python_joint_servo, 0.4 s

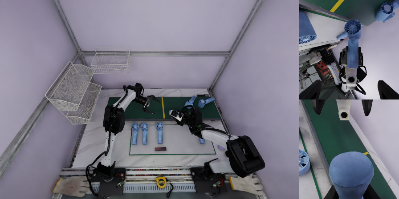R joints 16 81 34 21 -22 -46, 357 -121 140, 68 60 -42, 72 -44 53, 35. L joints -19 133 119 -70 69 -66, 391 6 180, -27 -89 -36, 76 -43 49, 82. Camera -118 64 894, 63 -1 -78, -1 -100 1
right.servo_j([0.286, 1.409, 0.593, 0.358, -0.384, -0.803])
right.gripper.move(0.035)
left.servo_j([-0.324, 2.316, 2.079, -1.221, 1.201, -1.149])
left.gripper.move(0.082)

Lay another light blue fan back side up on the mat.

right.servo_j([0.376, 1.428, 0.517, 0.827, -0.398, -0.561])
right.gripper.move(0.021)
left.servo_j([-0.326, 2.311, 2.066, -1.213, 1.196, -1.152])
